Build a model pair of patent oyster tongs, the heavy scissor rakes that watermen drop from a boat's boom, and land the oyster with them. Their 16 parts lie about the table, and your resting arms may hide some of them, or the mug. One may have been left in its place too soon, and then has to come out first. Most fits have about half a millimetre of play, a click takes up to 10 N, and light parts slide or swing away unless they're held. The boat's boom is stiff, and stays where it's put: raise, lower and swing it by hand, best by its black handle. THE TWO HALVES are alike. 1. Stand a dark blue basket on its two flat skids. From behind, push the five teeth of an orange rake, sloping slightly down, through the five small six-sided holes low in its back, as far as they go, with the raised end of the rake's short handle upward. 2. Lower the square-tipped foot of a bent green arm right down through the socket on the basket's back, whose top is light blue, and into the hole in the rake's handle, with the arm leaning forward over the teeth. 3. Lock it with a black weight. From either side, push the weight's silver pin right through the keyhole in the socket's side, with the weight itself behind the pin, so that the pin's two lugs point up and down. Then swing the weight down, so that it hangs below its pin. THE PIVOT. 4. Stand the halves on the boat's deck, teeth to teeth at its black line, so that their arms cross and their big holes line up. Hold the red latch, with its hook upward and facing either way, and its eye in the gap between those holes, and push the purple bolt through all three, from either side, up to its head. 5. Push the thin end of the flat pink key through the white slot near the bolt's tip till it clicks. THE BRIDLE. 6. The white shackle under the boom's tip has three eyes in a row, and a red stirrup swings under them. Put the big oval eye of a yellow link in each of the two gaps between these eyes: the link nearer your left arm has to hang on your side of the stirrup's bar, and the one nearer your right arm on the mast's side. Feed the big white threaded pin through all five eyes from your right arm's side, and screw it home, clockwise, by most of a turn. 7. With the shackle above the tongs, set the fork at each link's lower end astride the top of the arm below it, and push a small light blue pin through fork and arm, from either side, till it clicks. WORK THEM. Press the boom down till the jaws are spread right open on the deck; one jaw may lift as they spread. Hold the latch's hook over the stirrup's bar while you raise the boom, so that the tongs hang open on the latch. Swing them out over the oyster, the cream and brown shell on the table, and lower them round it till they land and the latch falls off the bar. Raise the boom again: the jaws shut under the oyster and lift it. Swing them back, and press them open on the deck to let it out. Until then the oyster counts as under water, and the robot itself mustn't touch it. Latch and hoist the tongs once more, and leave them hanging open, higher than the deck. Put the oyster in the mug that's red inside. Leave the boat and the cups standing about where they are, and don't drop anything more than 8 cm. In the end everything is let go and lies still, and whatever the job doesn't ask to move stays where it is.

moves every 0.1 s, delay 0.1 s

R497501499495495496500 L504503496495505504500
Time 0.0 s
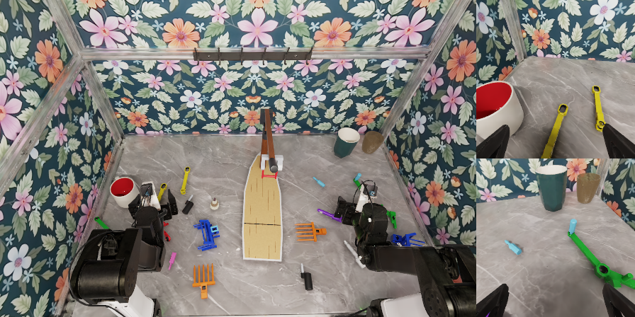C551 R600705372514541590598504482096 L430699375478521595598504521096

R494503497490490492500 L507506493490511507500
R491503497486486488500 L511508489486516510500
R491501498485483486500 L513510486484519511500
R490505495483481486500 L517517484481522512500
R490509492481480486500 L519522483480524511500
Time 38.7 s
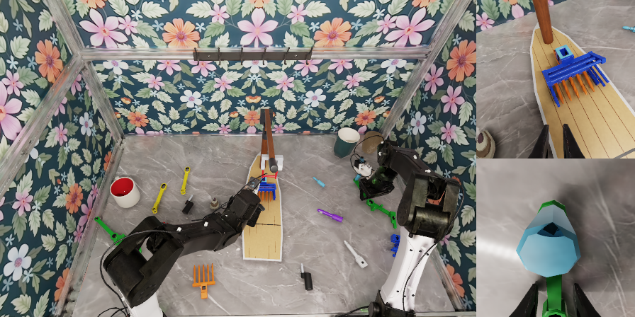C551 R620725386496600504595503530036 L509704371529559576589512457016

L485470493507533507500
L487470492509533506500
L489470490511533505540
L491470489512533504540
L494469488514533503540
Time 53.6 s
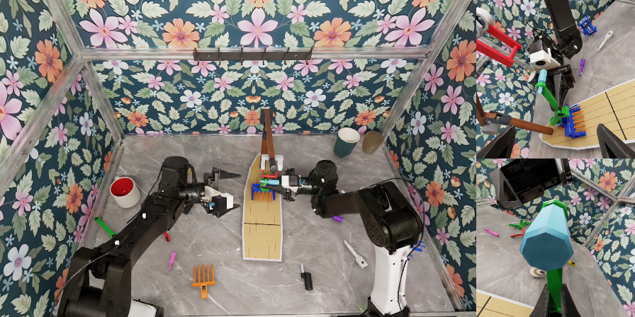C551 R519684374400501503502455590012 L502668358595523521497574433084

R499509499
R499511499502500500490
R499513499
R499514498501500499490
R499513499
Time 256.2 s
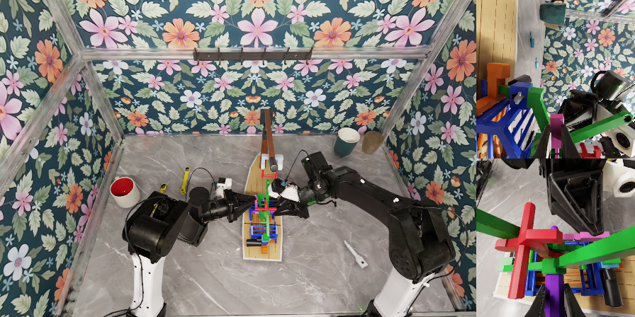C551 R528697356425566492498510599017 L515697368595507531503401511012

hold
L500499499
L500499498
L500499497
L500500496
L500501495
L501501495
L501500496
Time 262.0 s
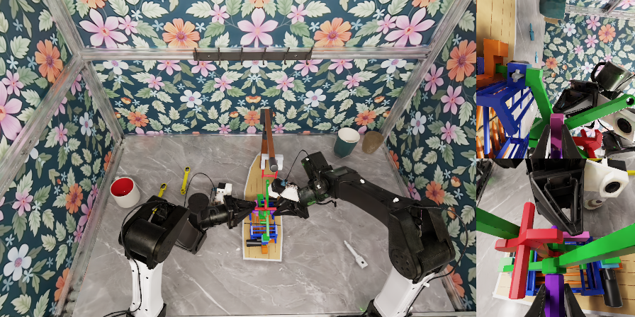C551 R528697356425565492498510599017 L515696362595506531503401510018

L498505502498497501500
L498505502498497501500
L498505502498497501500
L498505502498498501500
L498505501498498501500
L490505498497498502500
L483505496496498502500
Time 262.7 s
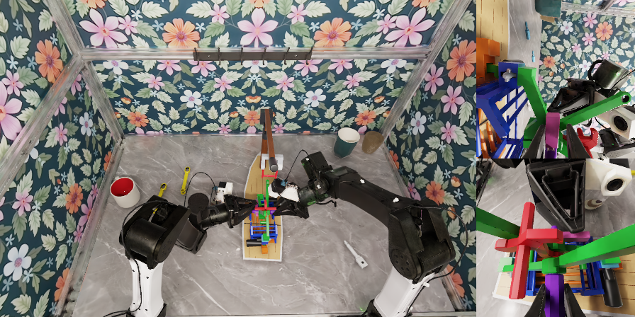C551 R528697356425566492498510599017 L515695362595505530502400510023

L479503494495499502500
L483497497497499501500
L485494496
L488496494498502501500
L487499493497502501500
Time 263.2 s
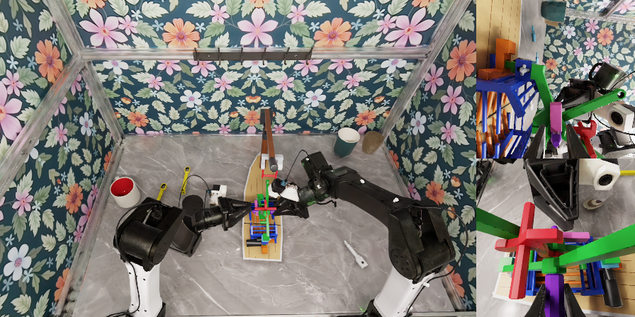C551 R528697356425566492498510599017 L511696361594507533503401513023

L487498494497502501500
L488498493497502501500
L489498493497502501500
L489498493497502501500
L492498494
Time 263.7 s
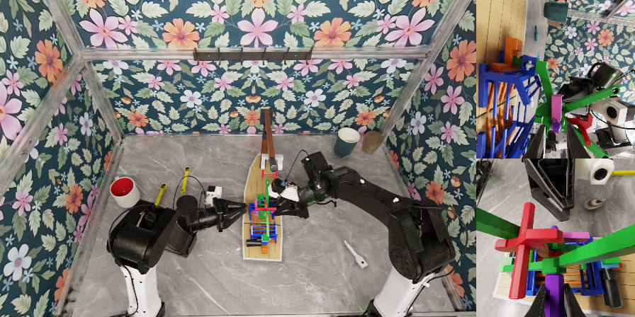C551 R528697356425566492498510599017 L506696359594509532504401516023

L495499495
L497499496
L497499496
L497499496
L497499496
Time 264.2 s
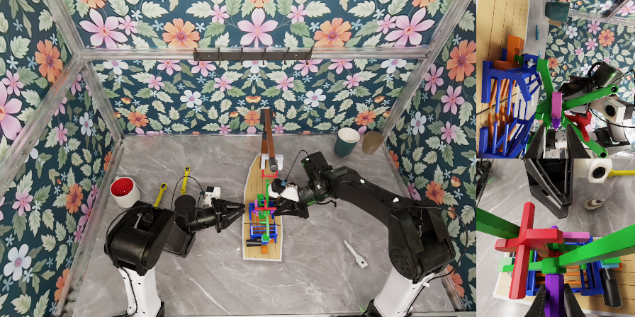C551 R528697356425566492498510599017 L506696359594509532504402517023

L497499497
L498499498
L499500499
hold
hold
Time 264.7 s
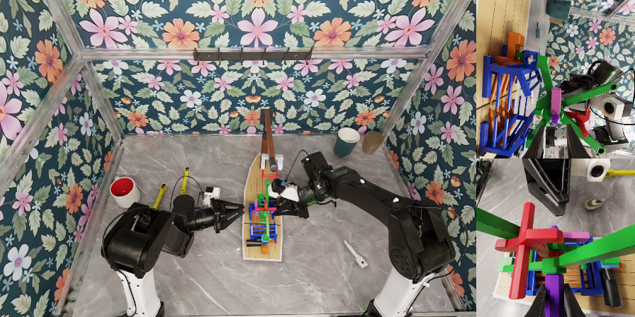C551 R528697356425566492498510599017 L505696358595510531504402518023

hold
hold
R500499500500503500490
R500499500500506500490
R500500499500508500490
R500500500500509500490
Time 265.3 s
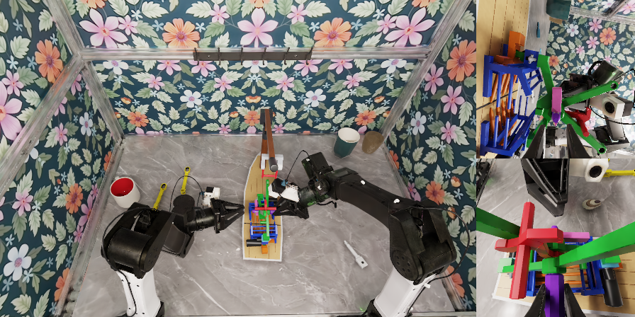C551 R528697356424565493500510600017 L505696358595510530505402518023

R500500501499507499490
R500500501499504499490
hold
hold
hold
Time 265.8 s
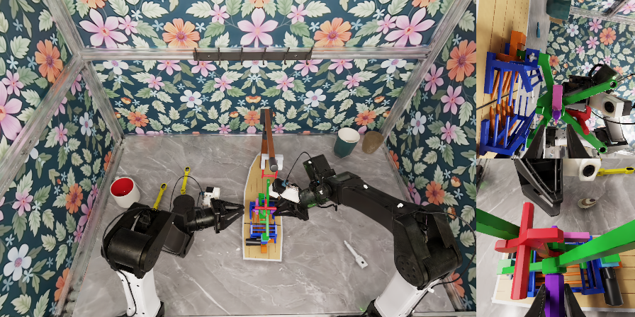C551 R529697356424565497505510599017 L505696358595510530505402518023

R500500499500503499490
R500501498500504500490
R501501498500505500490
R501501498499505500490
R500500498499503500514
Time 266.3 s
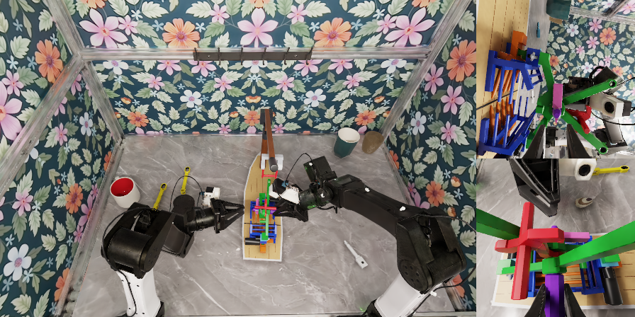C551 R529697356424565501509509599017 L505696358595510530505402518023

R500501498499501500514
R500500498499500500511
R496494498500498503500
R495493498500497504500
R495493498500497504500
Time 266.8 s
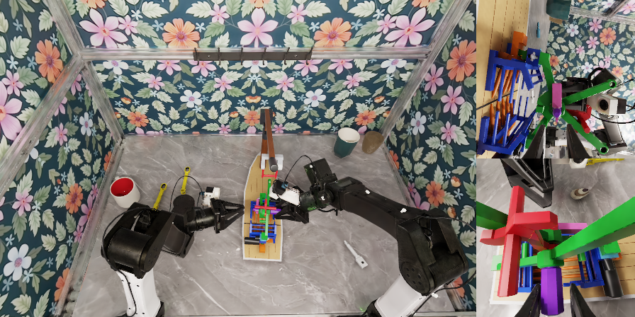C551 R530699356427569504514510599030 L505696358595510530505402518023

R495493498500498504500
R496493498500498504500
R507485499501498503500 L489505511503494506500
R518477499 L478510521506489511500
R518478500 L480510519505490511500
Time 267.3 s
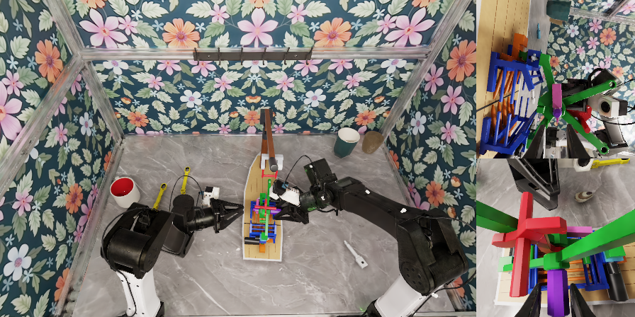C551 R530698355426567501512512599030 L503696359594511533506402516023

R519477501 L477514522505489514500
R517481498 L475518524504489518500
R513487497 L479514521503491515500
R517492497501502499500 L475513523504491518500
R519495496501504498500 L472516522503491520500
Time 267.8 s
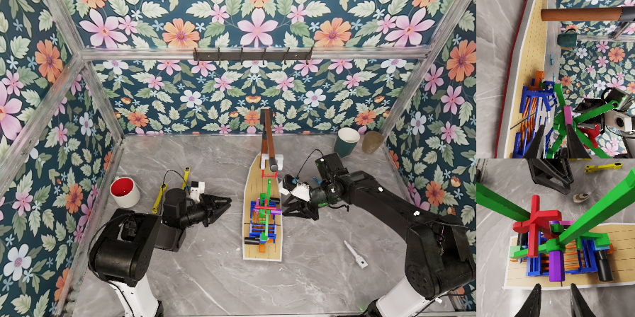C551 R536692355425566501512512599030 L494699367585523547520403511023

R530500493501509496500 L469517523503491522500
R539509488500514493500 L469516521502492523500
R543514487499516491500 L473516517501494521500
R544517488499518490500 L474516514500496521500
R545518490499519489500 L472516513499496521500
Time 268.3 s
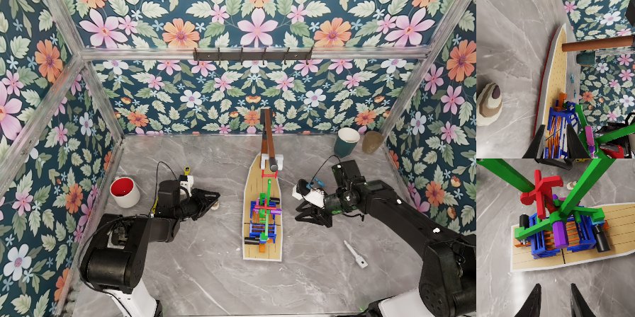C551 R546692351428569510523511597030 L483704375572539557542410509023

R544519490498519489500 L473514512499497521500
R544518490498519489500 L472512511499498521500
R545519488497519489500 L472511511498499522500
R544520486497519489500 L473510509497499521500
R544521483496519489516 L472510508496500521513
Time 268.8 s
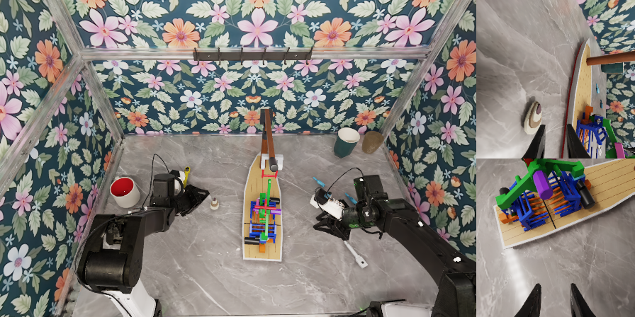C551 R561697346438575523544510589030 L472708380558555560562422511023

R544521480495520489516 L471512506495501522513
R542521481495519489509 L472512505495502521507
R542522479494519489500 L472513504493503521500
R543523477494519489500 L471516502491504521500
R540522477493518490500 L473518500490504519500
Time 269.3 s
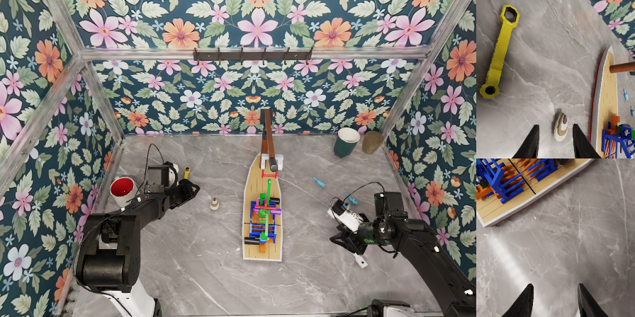C551 R576703339451581533564507577045 L462708384544567559579439511035

R540523475493519490500 L472520498489505520500
R539523473493519490500 L471520496487506520500
R537523473493518490500 L473518497488506519500
R537523472492517490500 L472516497487507519500
R537523471491518490500 L472516494486508519500
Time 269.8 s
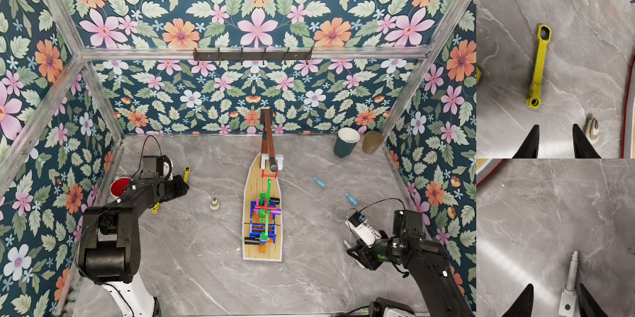C551 R590709331467586539581505559045 L451710387530580553591459510035

R534523472491516491500 L475515494486508517500
R522517479493510492500 L472515492484509518500
R512511487495504494500 L469515491482511519500
R507508491496501496500 L476514490484509514500
R506507492496501496500 L477514488483510513500
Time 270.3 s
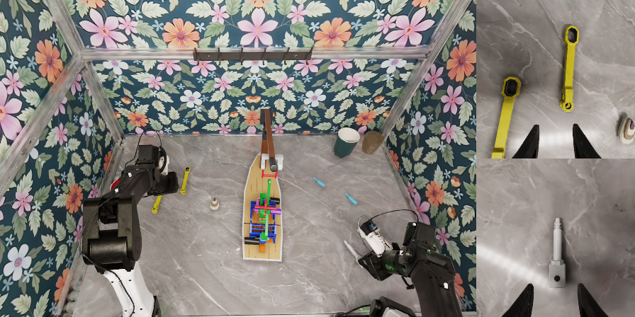C551 R598713325478590539589502545045 L441711389516589542598480504035

R505507493497501497500 L479514485483510512500
R505507493497501497500 L480512489483510512500
R504506494497501497500 L484511488486507509500
R504504496 L487511487486506507500
R503502498 L489510487487506506500
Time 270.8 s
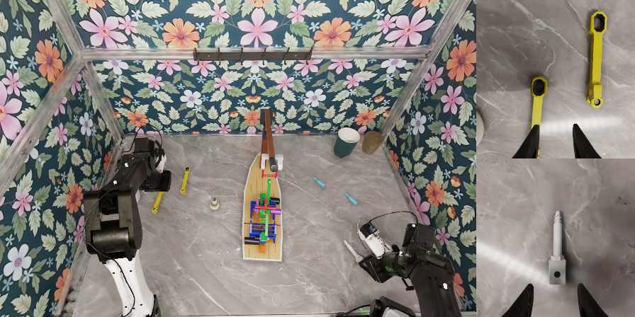C551 R599715324480591536589501545045 L433712389508595530600494495035

L489509490487506506500
L489509490488505505500
L489509490488505505500
L489509489488505505500
L491510489488504504500
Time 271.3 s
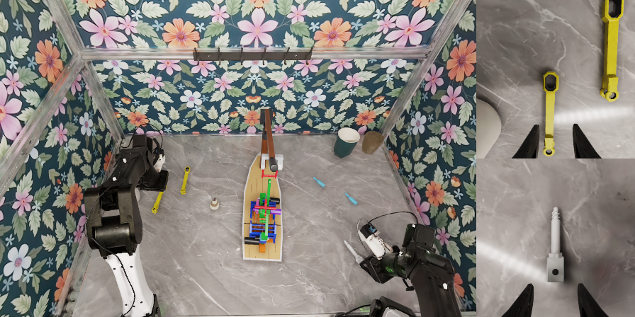C551 R600715323482592536589501545045 L429712388503597523599500489035

L495509490490503502500
L498509490491501501500
L499509491493501501500
L500508492493500500500
L500508493494500500500
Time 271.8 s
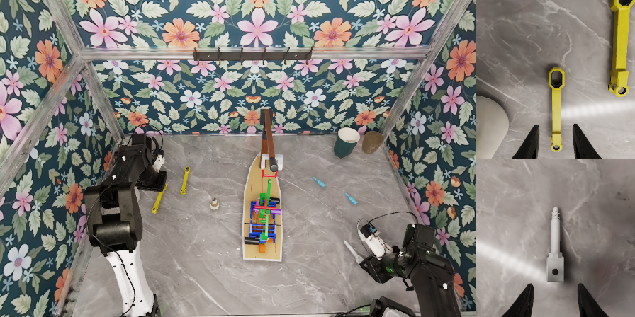C551 R600715323482592536589501545045 L427712387501598519599502486035

L500507494495500500500
L500505495496500500500
L500502497
hold
hold
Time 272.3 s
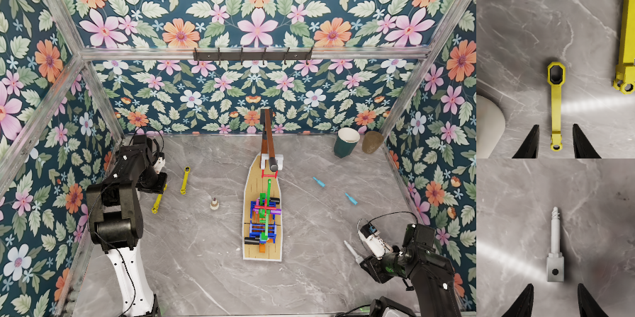C551 R600715323482592536589501545045 L427714386501599514599501486035

hold
hold
R498507503 L500507501
R498512505 L500513502
R498514506501501500500 L500516501
R499511509 L500519500
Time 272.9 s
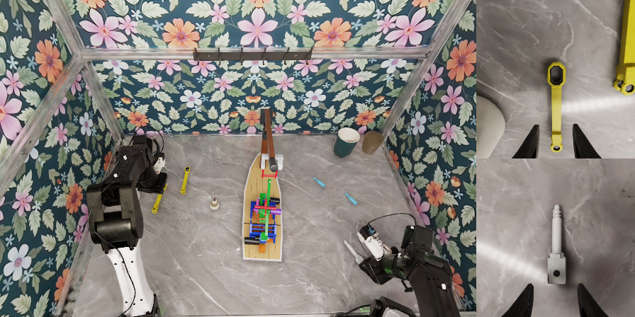C551 R599717323481592535590501545045 L427715386501599515599501486035

R500510510 L500519498
R501508510 L500517499
R502507509 L500515498
R502507508 L500515498
R502507508 L500515498
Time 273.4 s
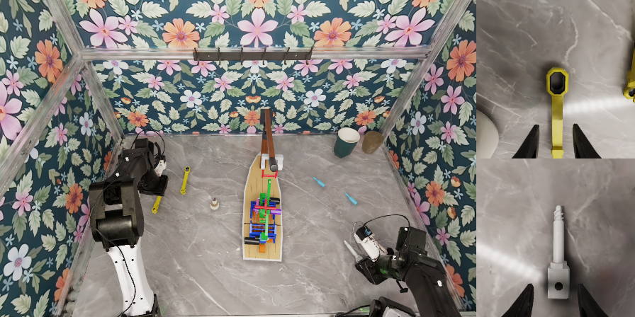C551 R598721324481591536590501544045 L427719387501599514599501485035

R501508507 L500516498
R501505507 L500513498
R502502506 L501510497
R502500505 L501508497
R502500505 L501507497
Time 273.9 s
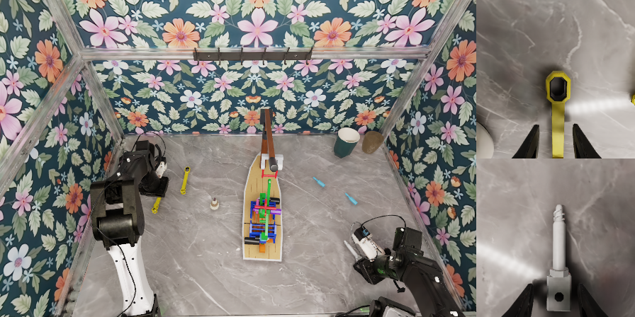C551 R598724325480591536590502544045 L427722387501599515599501485035

R502500504 L501507496
R502500503 L501507496
R501500502 L501506496
L500503498
hold
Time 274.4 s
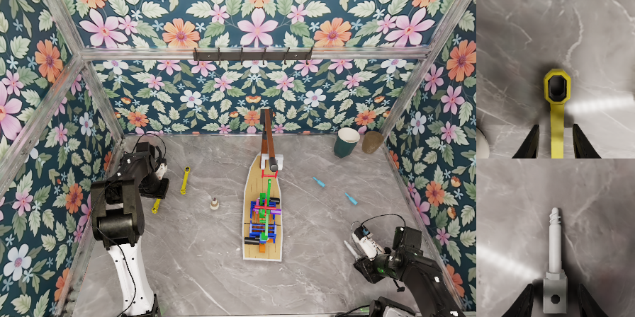C551 R598724326482591537590500544045 L427723386501599514599501485035

hold
hold
hold
hold
R500500500500501500465 L500501500499499500464
R500500500500501500465 L500500500499499500464
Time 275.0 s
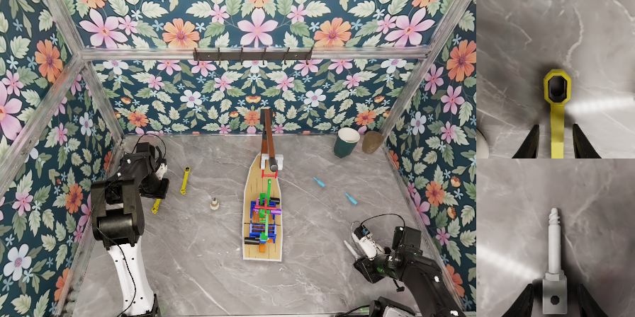C551 R598724326482591537590500543038 L427723386501599514599501485025

R500500500500500500480 L500500500499499500485
R500500500500500500490 L500500500500500500489
R500500500500500500490 L500500501500500500489
R500500500500500500490 L500500501500500500489
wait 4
R500488500 L500487501
R500477500 L500475500
R500470502 L501470501
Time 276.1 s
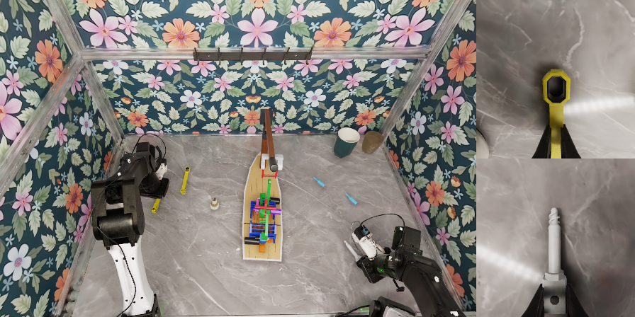C551 R598723326482592536590501543021 L427723386501599513599501485011

R500469503502499499490 L502470500
R496475504504494496490 L507474501505500498490
R493479506506490494490 L512477503509501497490
R492478512510487490490 L522473510516502493490
R494475517513485488490 L531468516523503489490
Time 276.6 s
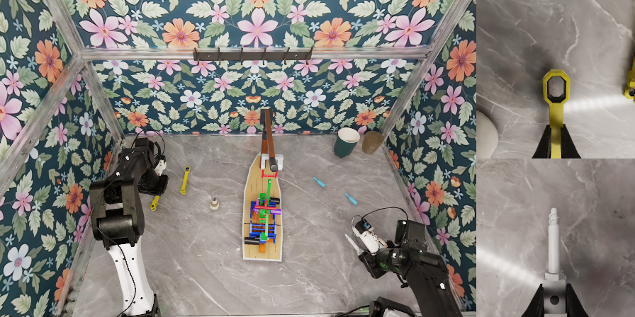C551 R597714328483590540588495548021 L427719386502599513599500486011

R494473521516485487490 L540462524528504486490
R495470524518484486490 L545459528531506484490
R494467526520484485490 L546457530532507483490
R494465528521484485490 L546456529532508483490
R493463529522485485490 L546453527532510482490
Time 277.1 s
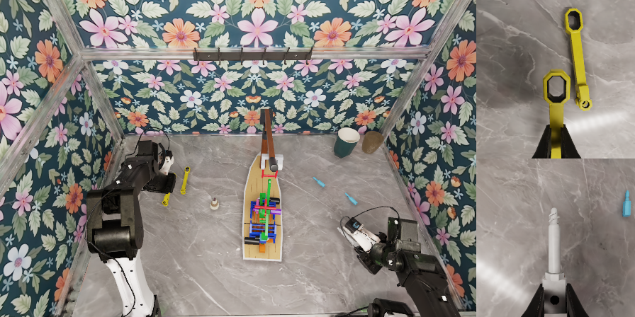C551 R592707333486585551574475562021 L439714390516592536598491481011

R493462529523485485490 L547450526532511482490
R491459529524485485490 L548447524532512482490
R491458529524486485490 L549444522532513482490
R489455529525486485490 L549442518532515482490
R489453529526487485490 L549440515532516482490
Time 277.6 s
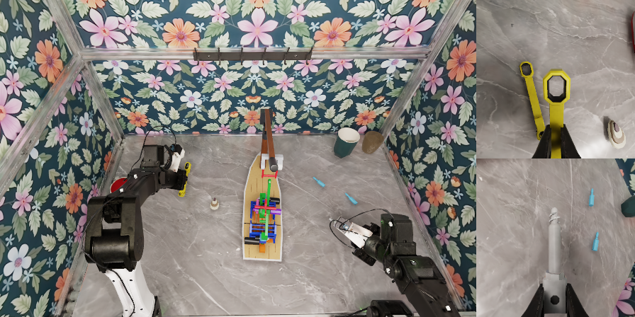C551 R587699340486574566554450568021 L454706396536575556592480467011

R488451528527487486490 L549438511531517482490
R487449527528488486490 L549437508531518482490
R486447526528488487490 L549435504531519483490
R485446526529488487490 L548434501531520484490
R485444525530489488490 L548434497531521484490
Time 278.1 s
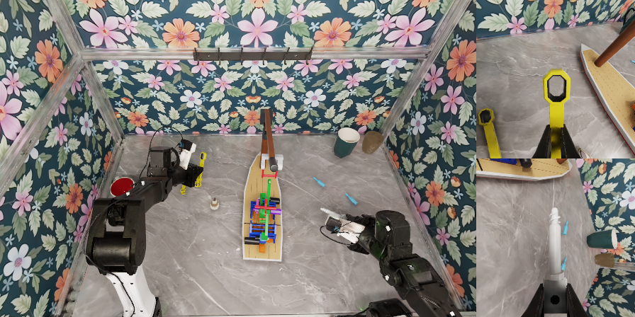C551 R580688347482558579532427560021 L469696400557551564581474448011

R483442524531489488490 L547434493531522485490
R482441522531490489490 L546438488530523486490
R482441520531490490490 L545442485529524487490
R481441518531491490490 L544447482527525488490
R481441517532492491490 L543453480526525489490
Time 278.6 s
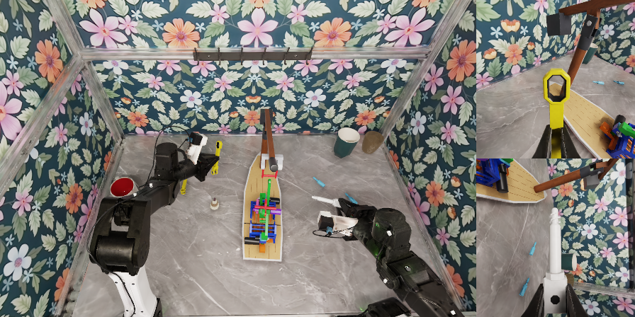C551 R573674353474536590514410540021 L485680400577522559563481425011

R480440514532492492490 L541455477526525490490
R481439513533493493490 L540452476527525491490
R482440510533494494490 L539448475528525492490
R481439508533495495490 L537448473529525493490
R483442505532496496490 L536452470529525494490
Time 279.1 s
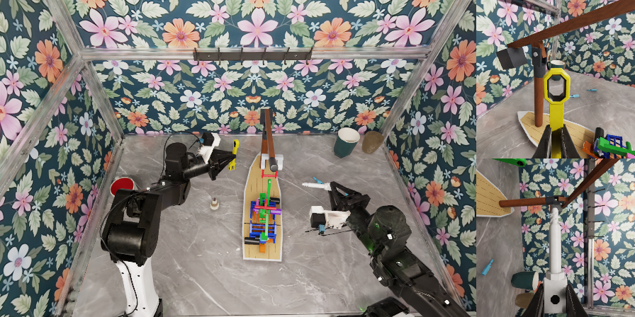C551 R564659357464511593501401512021 L499671395592502539539493408011

R485444503531497497490 L534457468527525495490
R488449501528498498490 L531463468526524496490
R489453499525499499490 L527466468524522497490
R488459498520500501490 L523470470522520498490
R486466498516500501490 L519474472520517499490
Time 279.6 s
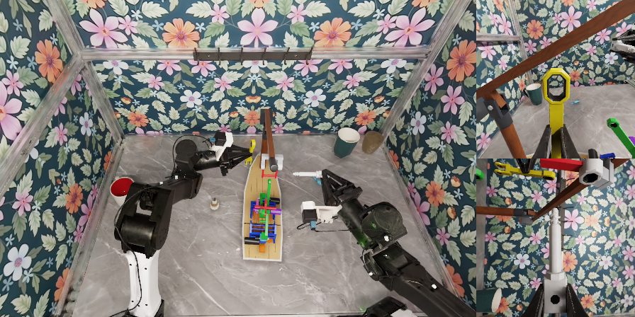C551 R556647359458490590496401487021 L512661388599491512513516402011

R485472499512502502490 L516478475521514499490
R485473501511503503490 L514482477521512499490
R493473501510504503490 L514484480525510498490
R501471502509505504490 L514486482530508497490
R507471500509505504490 L514487483532507497490
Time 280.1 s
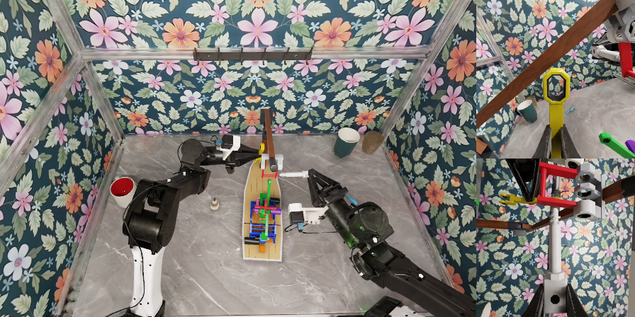C551 R548647359455486588494402482021 L518656382599489495500536407011

R506472500508504504490 L512488483532506496490
R505474499508503504490 L512487484533505496490
R505475499508502504490 L512488485533505496490
R504478499507502503490 L513488485534505496490
R503485499504501502490 L513489485534505496490
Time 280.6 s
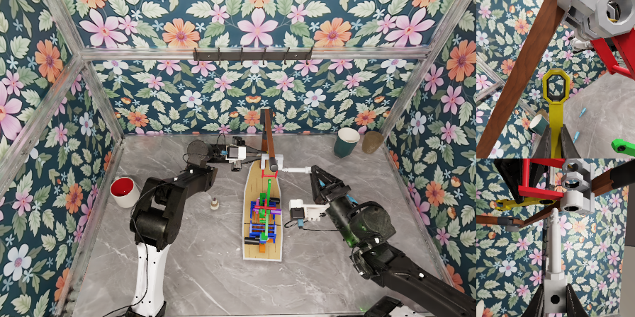C551 R549643359458481589496403477021 L523654379598489485496564424011

R502493500 L509492488526504497490
R501498500 L505494491517503498490
L502496494509502499490
L502496495506502499490
L501495495505501499490
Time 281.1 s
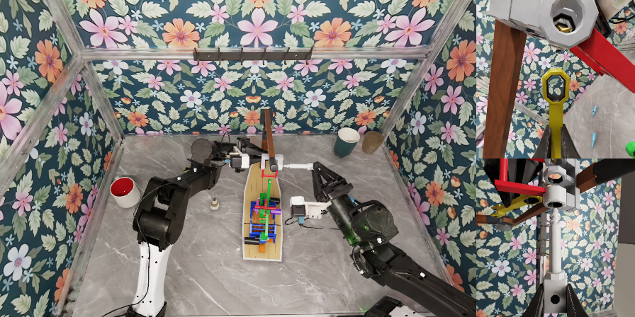C551 R549639359459478588497403475021 L525653377597490480495579439011

L501494495505501499490
L501494495504501499490
R500502500 L501494495
R500503500 L501494496
R500503500 L500495498
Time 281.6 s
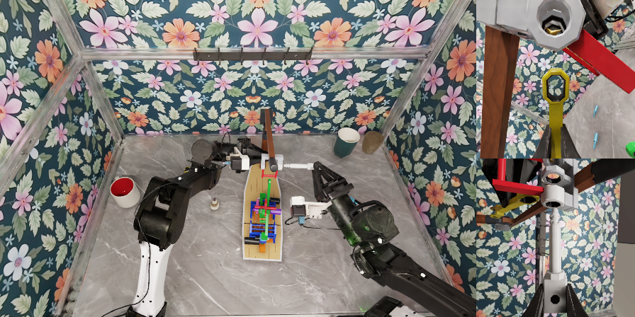C551 R549639359459478588497403474021 L526653376597491479495582442011

R500503501 L499495499
R499503501 L499495499
R499503500 L499496499
R499503500 L499496499
R500502500 L499496499
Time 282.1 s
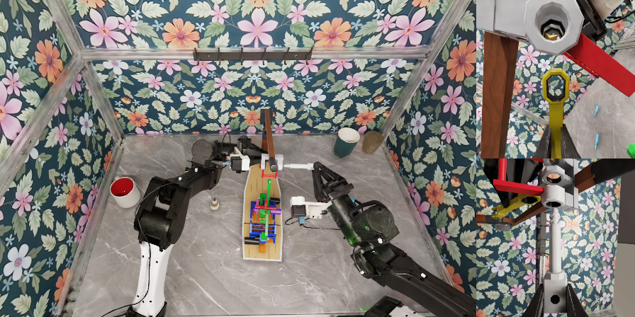C551 R549639359459478588497403475021 L526653376597491478495582443011

L499496499
L499497499
L499497499
L499497499
hold
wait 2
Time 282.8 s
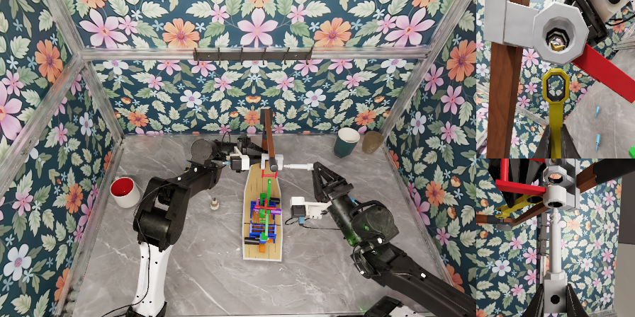C551 R549640359459478589497403475021 L526651375597490478495583444011

L500502501
L500502501
L500502501
L500502501
hold
L501502501
hold
R499501501 L500501499
R497502501500501502490 L499500498
R496502501 L499499496500499500490
R494502501 L499498495
R493502501 L499496494500498500490
R493501501 L499494494
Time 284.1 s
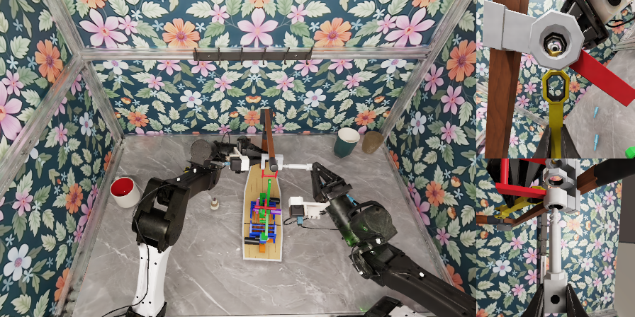C551 R548640359460478589497403475021 L525651374597491478495582443011

R492499501 L499495494
R492498501 L500495495
R494498502 L501495494
R495498502 L501494494
R496497501 L501494493
